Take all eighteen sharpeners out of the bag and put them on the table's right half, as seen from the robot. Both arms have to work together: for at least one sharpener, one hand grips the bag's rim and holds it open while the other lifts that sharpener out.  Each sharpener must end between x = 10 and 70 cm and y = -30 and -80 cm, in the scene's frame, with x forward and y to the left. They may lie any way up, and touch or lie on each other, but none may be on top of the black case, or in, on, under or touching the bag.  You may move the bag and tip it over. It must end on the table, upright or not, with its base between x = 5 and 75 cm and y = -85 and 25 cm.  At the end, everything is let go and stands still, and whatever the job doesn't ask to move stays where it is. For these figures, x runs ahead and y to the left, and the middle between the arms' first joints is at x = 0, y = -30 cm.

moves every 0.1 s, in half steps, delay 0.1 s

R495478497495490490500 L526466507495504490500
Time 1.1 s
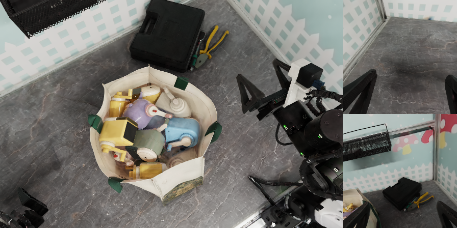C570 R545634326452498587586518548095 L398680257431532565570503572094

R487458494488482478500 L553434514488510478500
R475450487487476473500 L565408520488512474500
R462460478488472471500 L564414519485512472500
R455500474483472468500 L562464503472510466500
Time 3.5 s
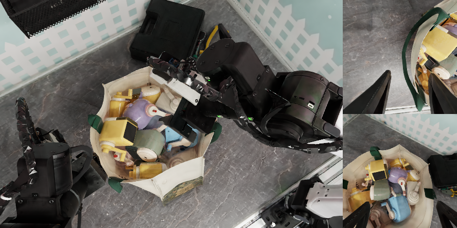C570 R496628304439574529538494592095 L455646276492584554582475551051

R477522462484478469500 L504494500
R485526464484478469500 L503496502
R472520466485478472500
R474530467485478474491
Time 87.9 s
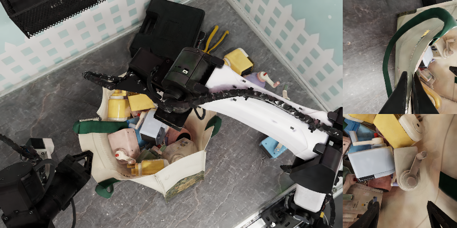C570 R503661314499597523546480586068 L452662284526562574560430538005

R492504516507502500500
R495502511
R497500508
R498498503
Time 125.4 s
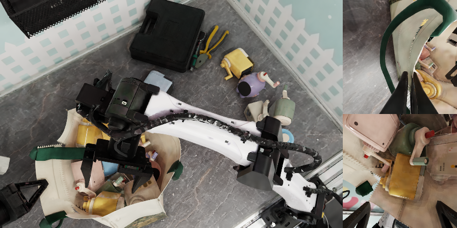C570 R467658264470568433594532490094 L429663268552562559567428517004

R505498489
R505500489
R504500493
R503500495
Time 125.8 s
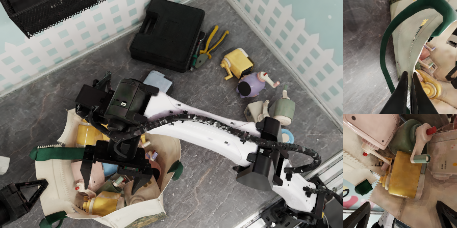C570 R467658263470567432594532490094 L429663268552562559567428517004

hold
hold
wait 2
R493520481504506490500
R485538460509512482500
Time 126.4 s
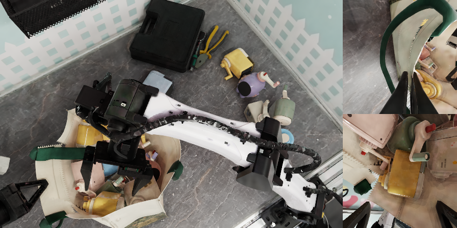C570 R467658262471567431595530489094 L429663268552562558567428517003

R479550451508510484500
R476546456511508493500
R475528480510508504500
R484522488510508504500
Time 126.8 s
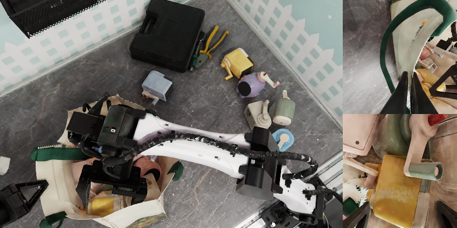C570 R464667254474569432596523487094 L429663267552562558567428517004

R492512490511504502500
R496510491510502499500
R498500499509502501500
R500498500506502502500 L496498502
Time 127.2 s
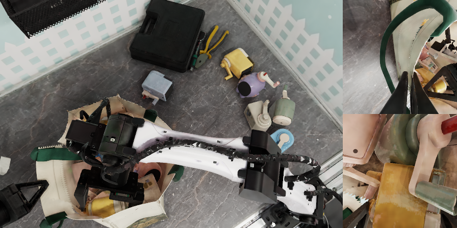C570 R463669252474570433596522486094 L430663267553562558567428517004

R500496500506502502494 L496498502
R500496500506502502494 L496498502
R502494501506500502488 L496498502
R504494500506500502488
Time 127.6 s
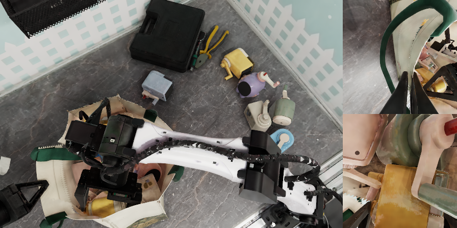C570 R462669252473570434596523485087 L430663267553562558567428517003

R506494502506500502488
R506494502504500500494
R506494502504500500494
R506482506503500499494
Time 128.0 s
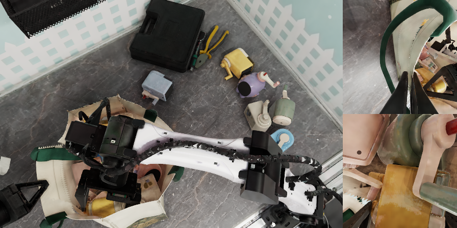C570 R462669252473571435596524485086 L430663267553562558567428517003

R505470510503500499504
R503444521501510498500
R500422531500520500500 L496500502
R497412538497528501500 L496502502
